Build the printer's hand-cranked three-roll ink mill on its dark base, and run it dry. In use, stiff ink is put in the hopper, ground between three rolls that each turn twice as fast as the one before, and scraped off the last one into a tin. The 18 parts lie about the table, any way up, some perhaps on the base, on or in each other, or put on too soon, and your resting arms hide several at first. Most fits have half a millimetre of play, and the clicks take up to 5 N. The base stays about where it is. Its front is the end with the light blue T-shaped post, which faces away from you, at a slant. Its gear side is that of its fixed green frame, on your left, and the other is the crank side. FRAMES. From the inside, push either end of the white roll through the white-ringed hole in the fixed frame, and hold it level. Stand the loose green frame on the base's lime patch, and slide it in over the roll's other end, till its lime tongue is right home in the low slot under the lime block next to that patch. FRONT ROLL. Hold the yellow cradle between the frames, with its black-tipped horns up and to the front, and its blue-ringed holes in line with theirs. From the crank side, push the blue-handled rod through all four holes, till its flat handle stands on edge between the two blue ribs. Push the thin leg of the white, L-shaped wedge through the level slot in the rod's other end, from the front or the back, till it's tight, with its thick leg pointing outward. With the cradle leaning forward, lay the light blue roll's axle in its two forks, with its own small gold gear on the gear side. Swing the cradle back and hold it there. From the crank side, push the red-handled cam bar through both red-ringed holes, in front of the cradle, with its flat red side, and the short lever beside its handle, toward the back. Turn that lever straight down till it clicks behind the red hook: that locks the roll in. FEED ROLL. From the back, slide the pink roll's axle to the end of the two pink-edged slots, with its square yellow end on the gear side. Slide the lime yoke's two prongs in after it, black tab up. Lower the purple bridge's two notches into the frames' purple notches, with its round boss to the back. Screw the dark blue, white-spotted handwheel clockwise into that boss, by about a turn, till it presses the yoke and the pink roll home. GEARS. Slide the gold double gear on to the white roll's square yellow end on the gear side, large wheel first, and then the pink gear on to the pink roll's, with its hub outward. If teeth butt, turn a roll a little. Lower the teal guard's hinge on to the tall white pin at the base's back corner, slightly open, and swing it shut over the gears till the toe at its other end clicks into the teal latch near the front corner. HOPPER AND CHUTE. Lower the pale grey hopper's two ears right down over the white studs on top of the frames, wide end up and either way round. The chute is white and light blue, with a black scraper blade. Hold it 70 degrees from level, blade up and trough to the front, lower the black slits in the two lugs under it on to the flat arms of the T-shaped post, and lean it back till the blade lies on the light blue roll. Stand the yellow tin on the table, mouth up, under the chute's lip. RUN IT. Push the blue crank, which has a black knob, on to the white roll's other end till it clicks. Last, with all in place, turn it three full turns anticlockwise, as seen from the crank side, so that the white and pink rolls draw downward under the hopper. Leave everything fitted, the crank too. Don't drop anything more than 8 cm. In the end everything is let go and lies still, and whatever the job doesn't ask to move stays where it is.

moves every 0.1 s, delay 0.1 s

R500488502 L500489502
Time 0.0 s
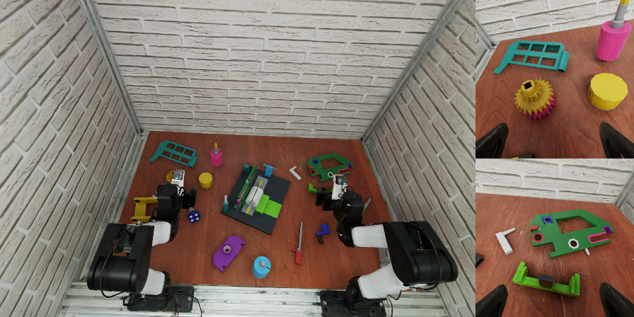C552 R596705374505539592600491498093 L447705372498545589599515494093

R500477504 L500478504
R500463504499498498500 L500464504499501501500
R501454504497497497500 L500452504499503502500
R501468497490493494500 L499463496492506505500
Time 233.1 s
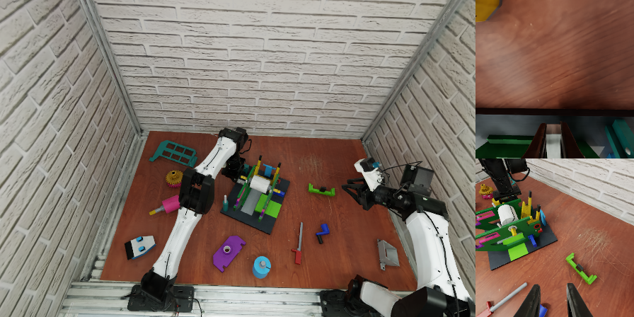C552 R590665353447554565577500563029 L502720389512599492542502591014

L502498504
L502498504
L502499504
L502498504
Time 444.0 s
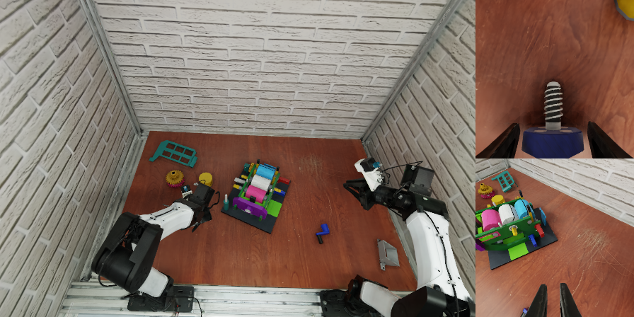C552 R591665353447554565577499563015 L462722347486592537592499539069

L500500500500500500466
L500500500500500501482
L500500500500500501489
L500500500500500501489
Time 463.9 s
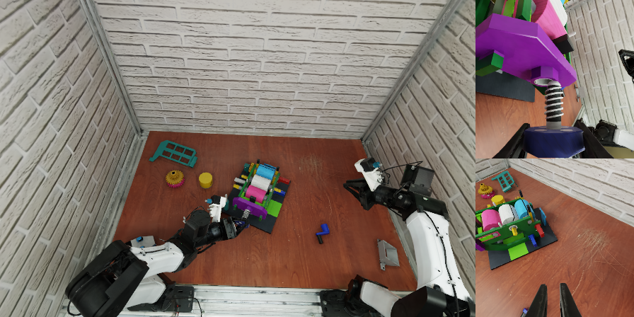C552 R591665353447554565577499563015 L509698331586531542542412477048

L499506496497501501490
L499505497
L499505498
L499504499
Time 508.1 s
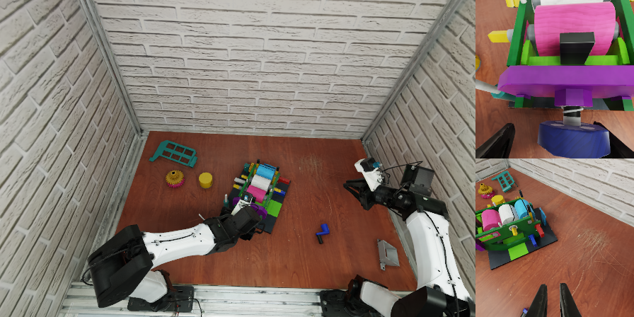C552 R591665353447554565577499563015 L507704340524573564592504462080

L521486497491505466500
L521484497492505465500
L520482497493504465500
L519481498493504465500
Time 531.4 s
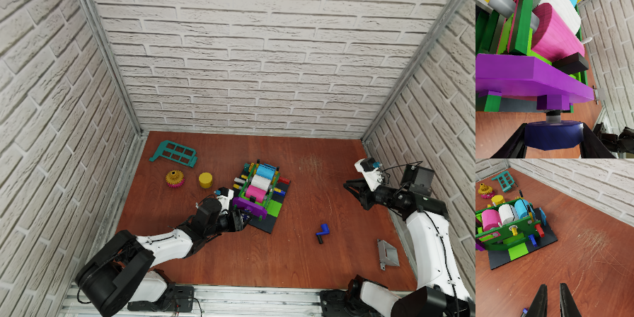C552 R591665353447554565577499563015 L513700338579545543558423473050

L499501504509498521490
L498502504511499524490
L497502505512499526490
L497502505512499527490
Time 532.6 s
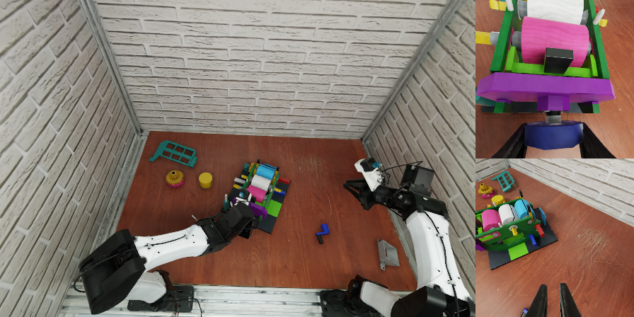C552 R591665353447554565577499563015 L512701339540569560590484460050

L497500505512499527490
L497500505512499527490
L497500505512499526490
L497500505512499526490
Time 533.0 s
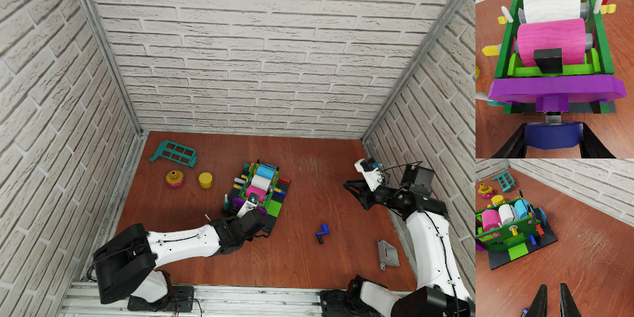C552 R591665353447554565577499563015 L511701339520569569590514459050

L497499505512499526490
L497499505512499527490
L497499506512499527490
L497499506512499527490
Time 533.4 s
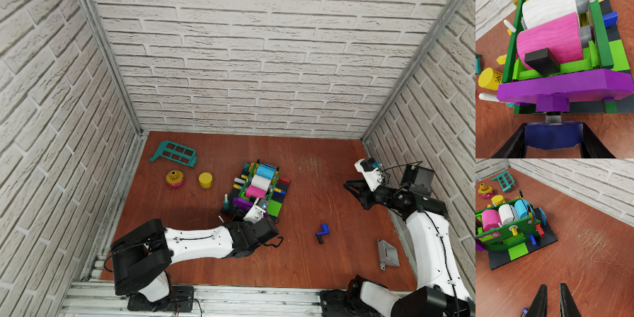C552 R591665353447554565577499563015 L511701340504564577583541462050

L497499505512499526490
L499499504512499526490
L499498504512499526490
L499498504511499526490
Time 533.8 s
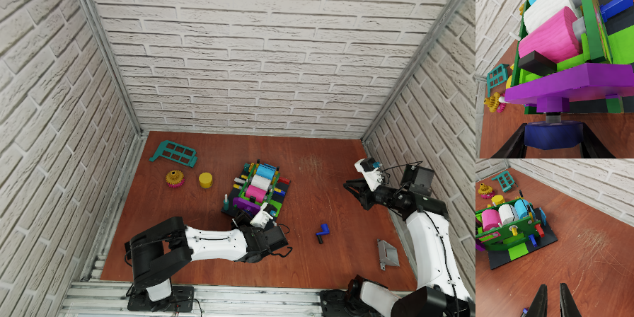C552 R591665353447554565577499563015 L510701340489553584569565468050

L499498504511500526490
L500498504511500526490
L500498504512500526490
L500498504512500527490
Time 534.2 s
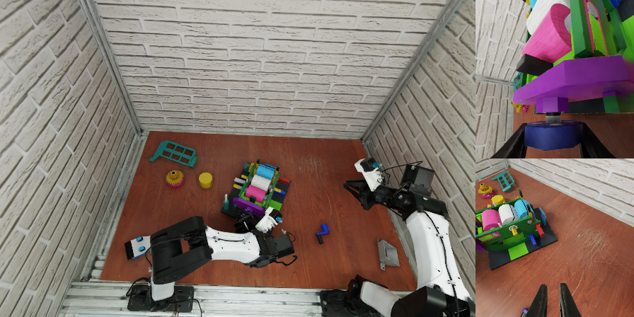C552 R591665353447554565577499563015 L510700340478540589552582476050

L500497503512500528490
L500497503511500528490
L501497503511501527490
L501497503508501520490
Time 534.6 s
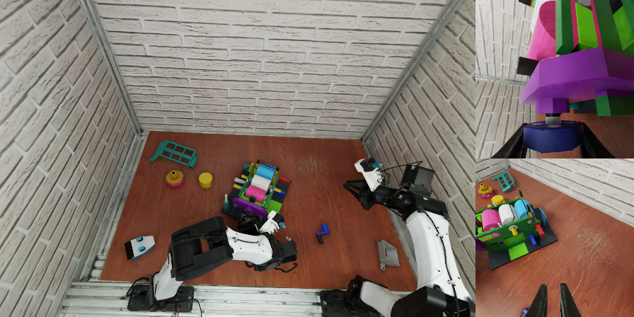C552 R591665353447554565577499563015 L509700341469526592534593486049

L502497502505502515489
L503497502503502512489
L503498502503503511489
L503497502503503511490
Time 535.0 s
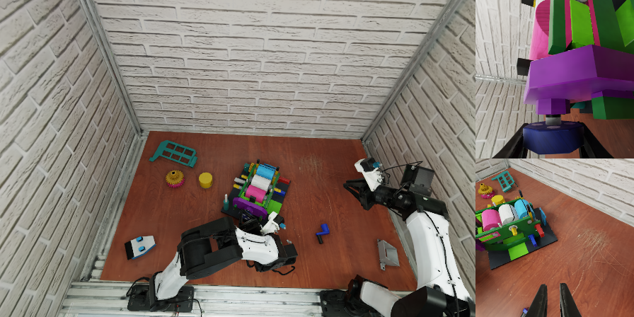C552 R591665353447554565577499563015 L509700341467521592530595489048

L503498502503503511490
L503498502503503511490
L503498502503503510490
L503498502503503509490
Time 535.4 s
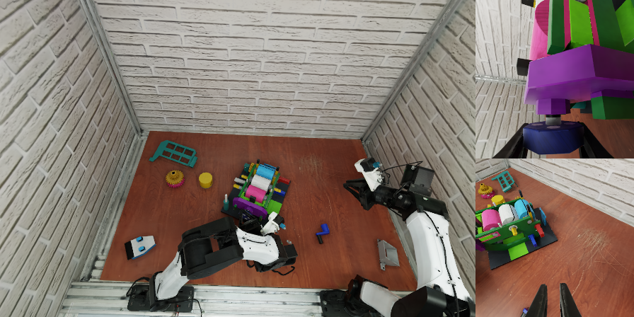C552 R591665353447554565577499563015 L509700341467521592529595489048

L503498502503503509490
L503498502503503509490
L503498502503503509490
L503498502503503509490
L504498502501503505490
L504498503499503500490
L504498502496503494490
L504499502493502487490
L505499502491501481490
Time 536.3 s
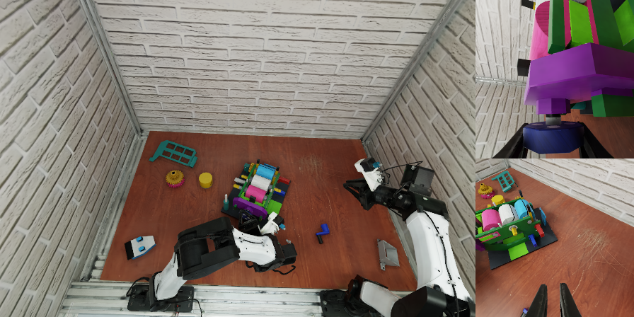C552 R591665353447554565577499563015 L509700341469522593530595487048

L505500502489501477490
L505500502490501477490
L505500502490501479490
L505500502493501486490
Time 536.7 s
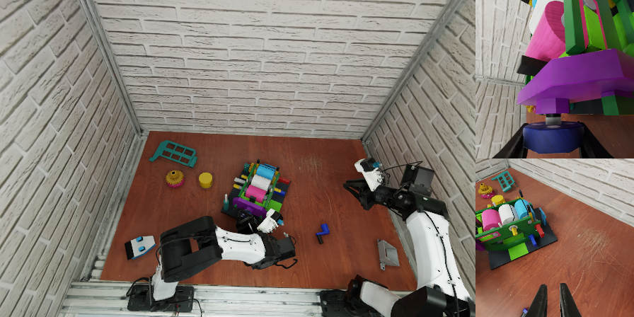C552 R591665353447554565577499563015 L509700341475536590547586479048

L504499502496500490490
L504499502497500493490
L504499502498500494490
L504499502498500494490
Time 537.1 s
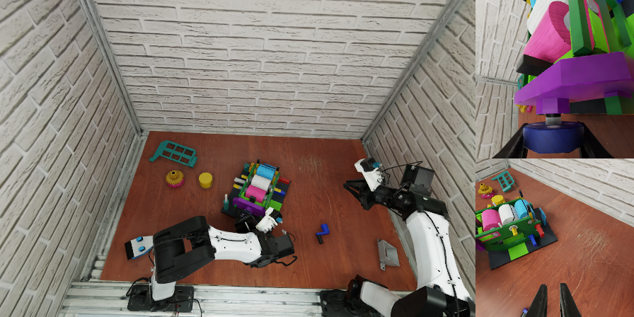C552 R591665353447554565577499563015 L509700341477540589551583476048

L504499502498500494490
L504499502498500494490
L504499502499500496490
L503499502499500496490
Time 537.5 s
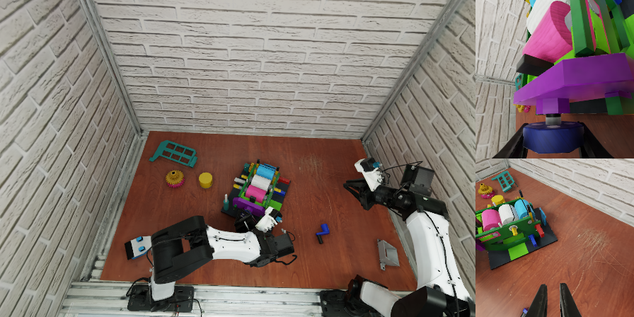C552 R591665353447554565577499563015 L509700341478542588553581475048

L503499502500500497490
L503499502500500497490
L503499502
L503499502
L504499502498500493490
L504499503496500489490
L505499502494501483490
L505499502493501480490
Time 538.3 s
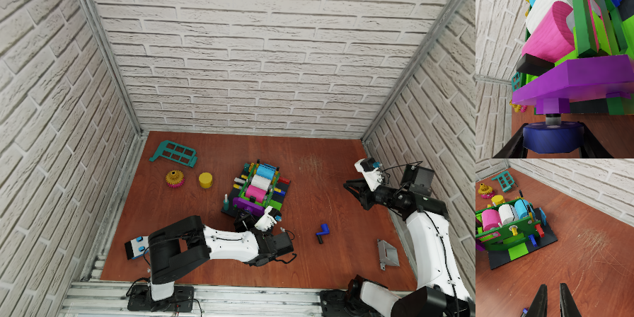C552 R591665353447554565577499563015 L509700341480545587557577473048

L506500502492501478490
L506500502492500478490
L506500502493500480490
L506499502494499481490
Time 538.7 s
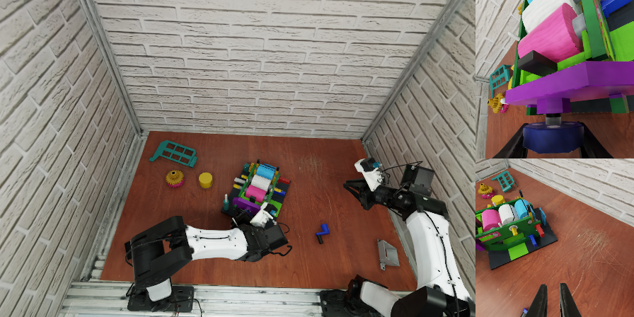C552 R591665353447554565577499563015 L510701340491556582570563465048

L505499502497499486490
L505499502499499490490
L505499502500498493490
L505499502501498494490
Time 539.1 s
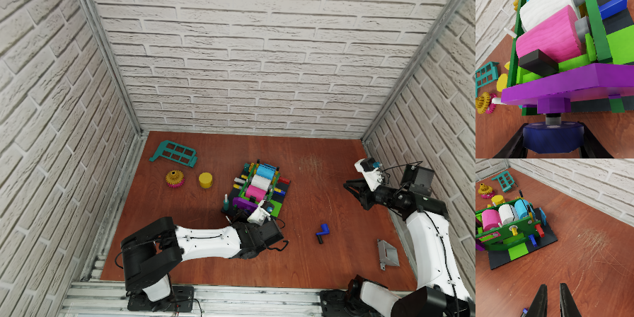C552 R591665353447554565577499563015 L510701340496561579575554462048

L504499502501498494490
L504498502501498495490
L504498502501498495490
L504498502501499496490
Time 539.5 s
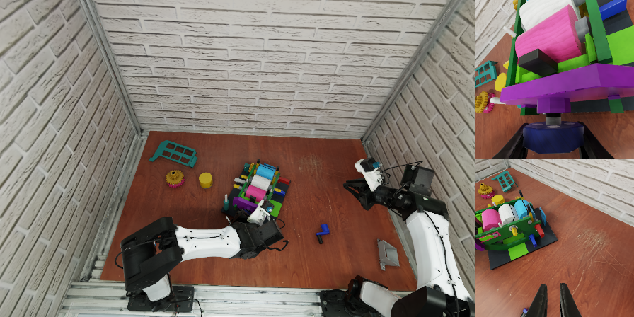C552 R591665353447554565577499563015 L510701340497561579576553462048

L504498502501499497490
L503498503501499497490
L503498503
L503498502
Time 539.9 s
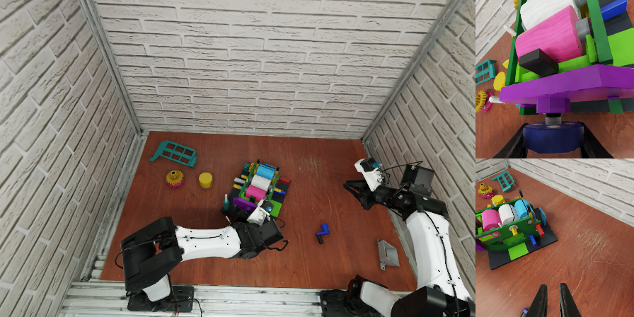C552 R591665353447554565577499563015 L510701340497561579577551463048

L503498502
L503498503
L500500501500500500490
L498501498499500501490
L498501499499500501520
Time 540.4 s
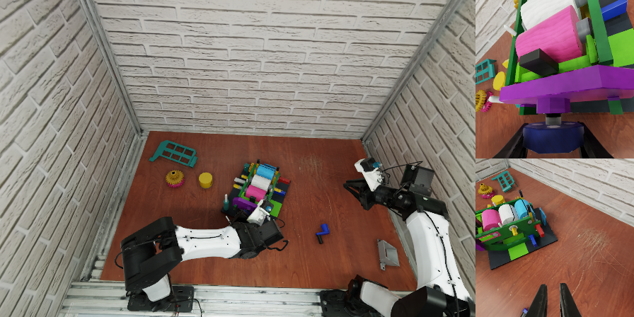C552 R591665353447554565577499563015 L510701340497561579578551463048

L498501499499500501520
L497502498499501502514
L493504495498501505500
L491505494498501507500
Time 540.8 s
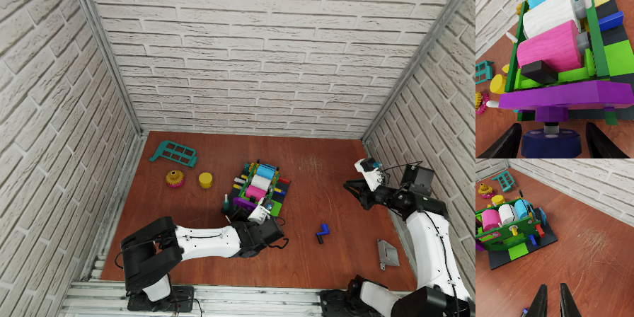C552 R591665353447554565577499563015 L512700341500560580581547464066

L490505494498501508500
L491500487498501507500
L492494481498501506500
L494487477499500505500
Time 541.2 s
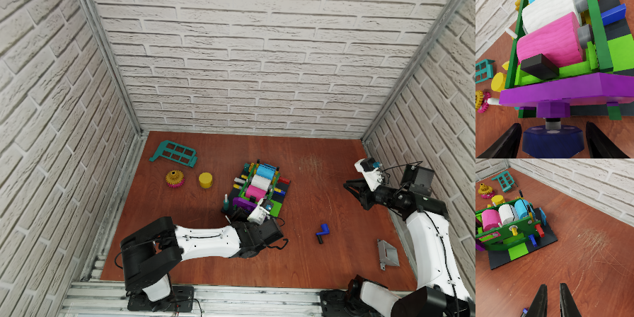C552 R591665353447554565577499563015 L511701340498562579579549463066

L497482476500499503500
L497485486
L495489494502497502500
L493493499502497502500
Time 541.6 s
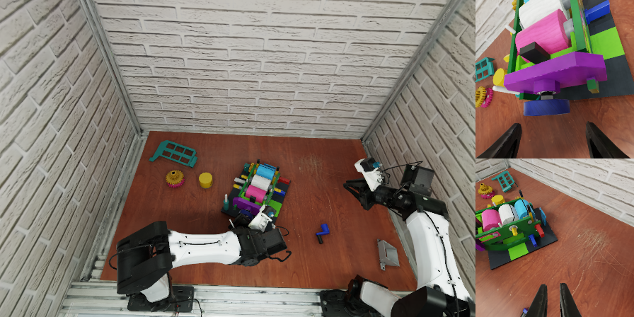C552 R591665353447554565577499563015 L511698333499563577577550460066

L496493500502498502500
L497493502
L498493502
L499493502
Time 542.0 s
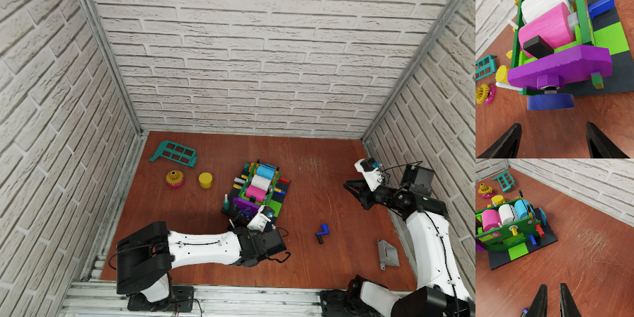C552 R591665353447554565577499563015 L510698333497563577577551461066

L500495501
L500497501
hold
hold
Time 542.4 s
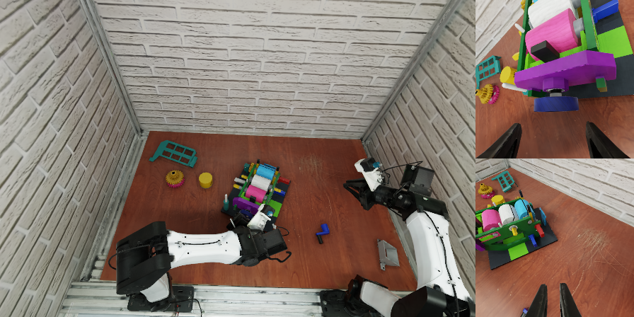C552 R591665353447554565577499563015 L509696333496562578577552463066

hold
L501487495
L500474491499500499500
L494462506497495497478
L485457523495490497478
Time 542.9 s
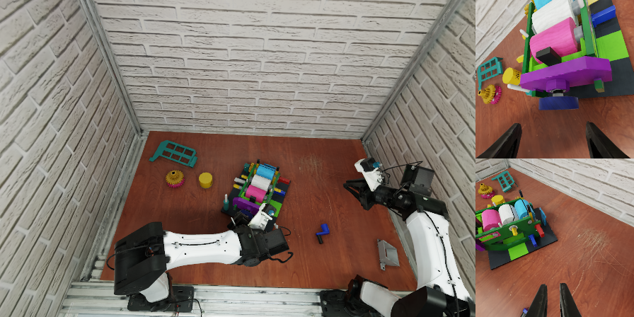C552 R591665353447554565577499563015 L510691332497562579578551463061

L476472534492486498488
L471489536489486498500
L475504526488490500500
L477510524488492499500
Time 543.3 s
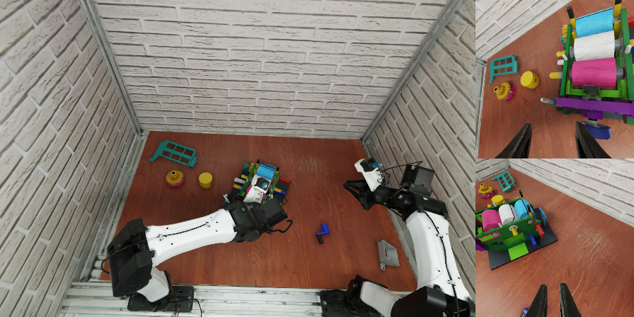C552 R591665353447554565577499563015 L504678344489564576587544476045

L479512526488492497500
L480514527489492496500
L479515528489492495500
L479516527490492494500
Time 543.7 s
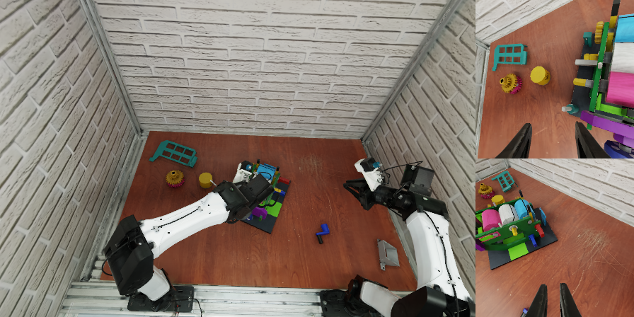C552 R591665353447554565577499563015 L494677354482569570592538487045

L478515528490492493500
L477515529491491492500
L477515529492492492500
L476516528493492491500
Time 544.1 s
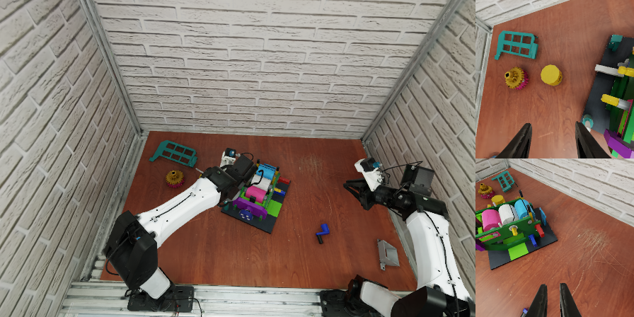C552 R591665353447554565577499563015 L484678363477575562595531499045

L487515520494496493500
L486514520495496492500
L483513522495495491500
L476514526496493490500
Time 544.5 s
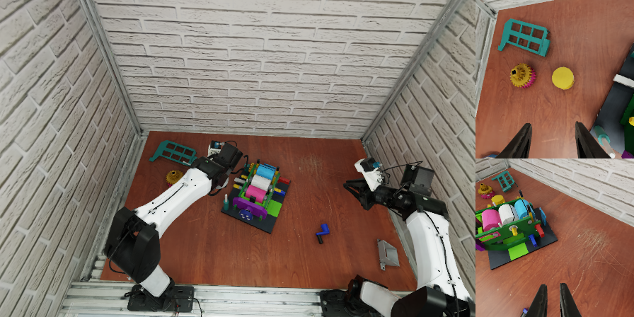C552 R591665353447554565577499563015 L475680369475578557596525508045

L481513522497495492500
L483515520497496492500
L481515520497496491500
L474516523498494490500
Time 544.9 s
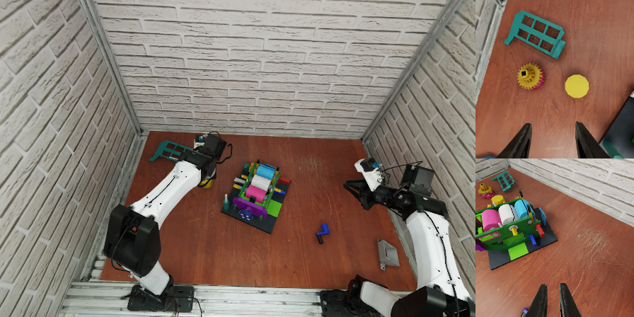C552 R591665353447554565577499563015 L465681374474581553596519519045

L479515520498495492500
L480517518499496491500
L479519517500496491500
L472522518500494489500
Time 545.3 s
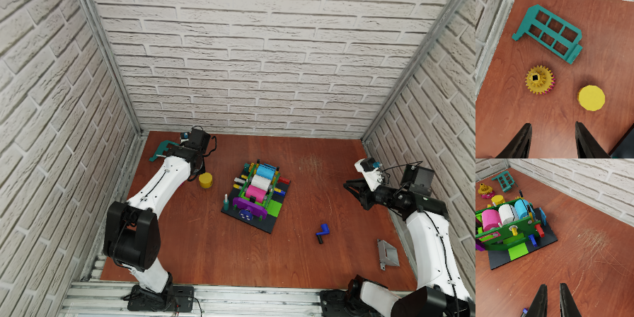C552 R591665353447554565577499563015 L455683379474583550595513529045

L478523514499496492500
L482534510498498492500
L487541507498499493500
L487543506498499493500
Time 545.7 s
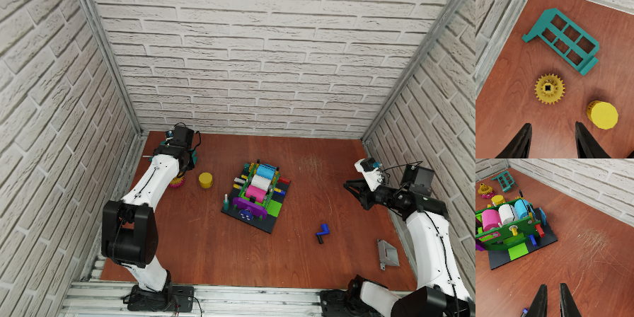C552 R591665353447554565577499563015 L445685382474583549592507538045

L485539507499498494500
L492529508500500494500
L498526510500502495500
L501525511500503496500
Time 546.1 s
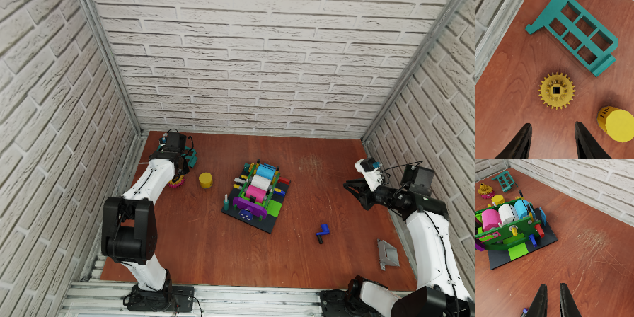C552 R591665353447554565577499563015 L440693382475584547590503543045

L501528510499503497500
L500528508498503497500
L500526507498503497500
L500524506498503497500
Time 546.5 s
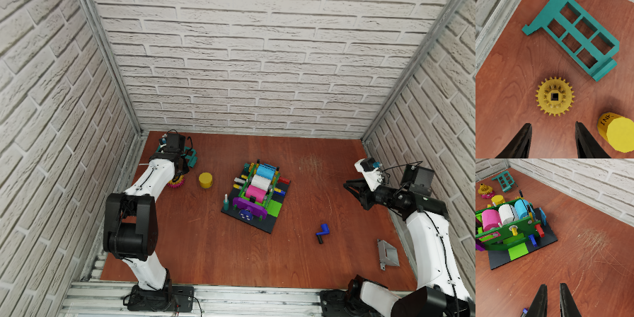C552 R591665353447554565577499563015 L439696384476584548590501543045

L500525505498504498500
L500526505497504498500
L501524504497504498500
L502521503497503498500
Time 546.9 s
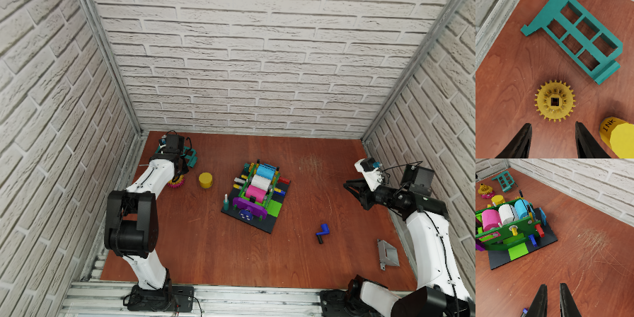C552 R591665353447554565577499563015 L438699386476584548590501543045

L503517502498503497500
L503516501498503497500
L503516501498503497500
L502516501498503498500
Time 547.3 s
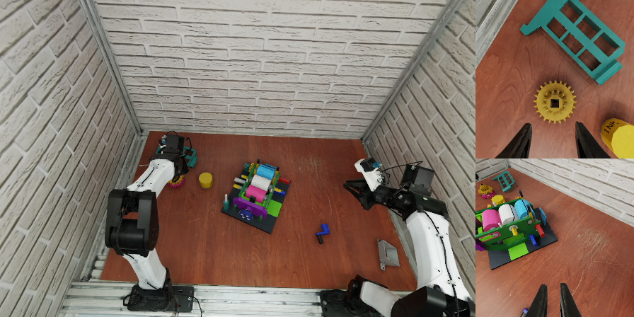C552 R591665353447554565577499563015 L438700386476584548590501543045

L502515500498503498500
L502511500498502499500
L501504501
hold
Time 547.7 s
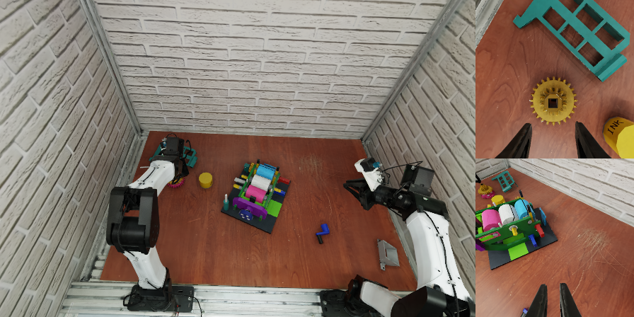C552 R591665353447554565577499563015 L439704386479586547591500541045

hold
hold
hold
L496508506
L492516511499499500500
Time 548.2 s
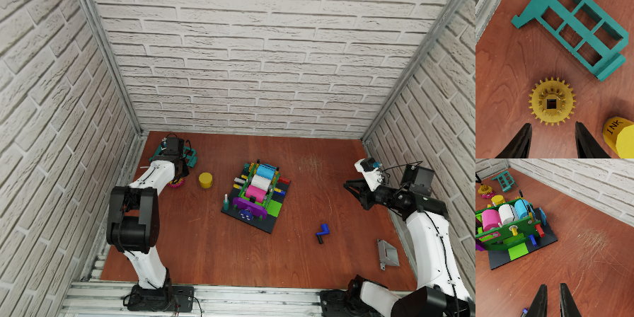C552 R591665353447554565577499563015 L439704386479586547591500541045

L492520513
L493517513
L497507514
L499501514504501500500
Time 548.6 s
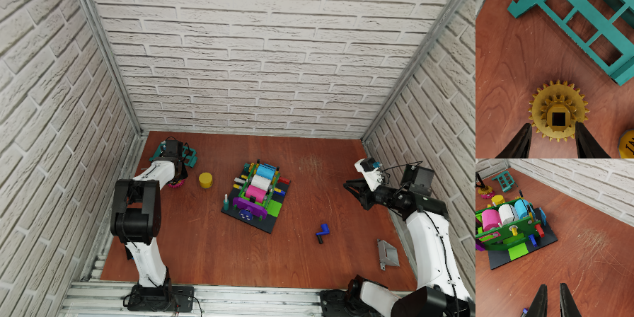C552 R591665353447554565577499563015 L436712387478588543591502542045

L500497512504501500500
L500495509503500500500
L500494507
L500495506
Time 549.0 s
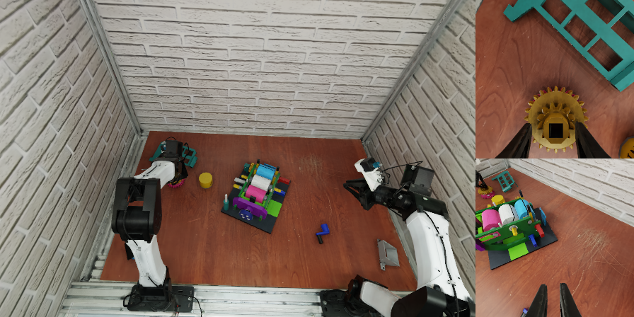C552 R591665353447554565577499563015 L436713389479587545591501541045

L500495506
L500496505
L500496504
L500498502
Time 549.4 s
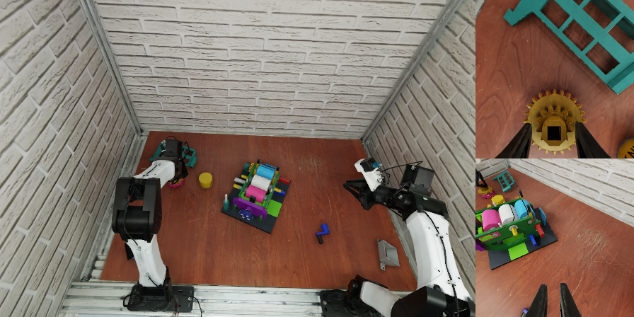C552 R591665353447554565577499563015 L436712390479586546591501541045

hold
hold
L500500500500500500465
L500500500500500500465
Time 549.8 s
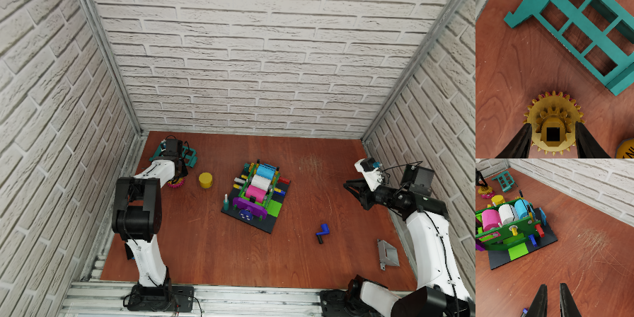C552 R591665353447554565577499563015 L436712391479586546591501541037

L500500500500500500482
L500500500500500500489
L500500500500500500489
L500500500500500500489
L500496500
L500492500
L500482499
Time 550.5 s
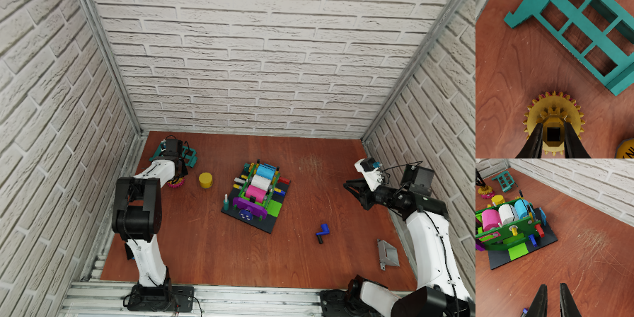C552 R591665353447554565577499563015 L436712391479586546591501541022

L500474499
L500477498
L500482496
L500487494
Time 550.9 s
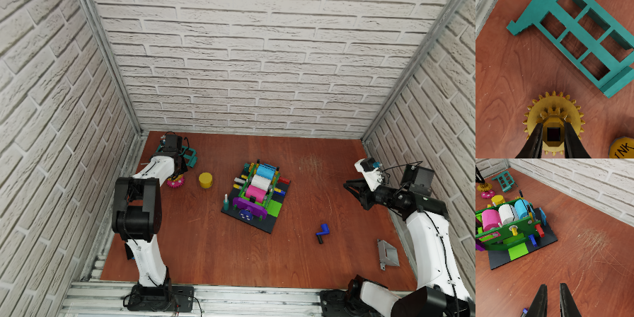C552 R591665353447554565577499563015 L436708392479586546591501541022

L500488495
L500487496
L500487498
L500488498
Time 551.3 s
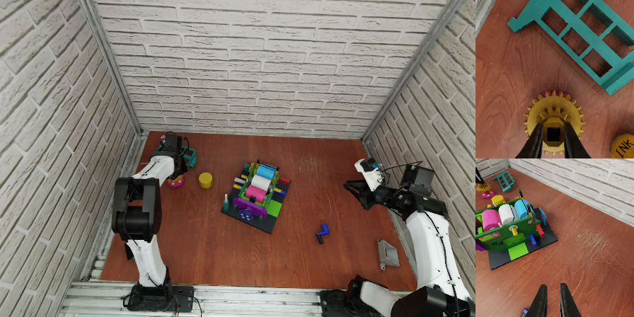C552 R591665353447554565577499563015 L436708391479587544591501541022

L500491499
L500497499
L500502499
L500503499
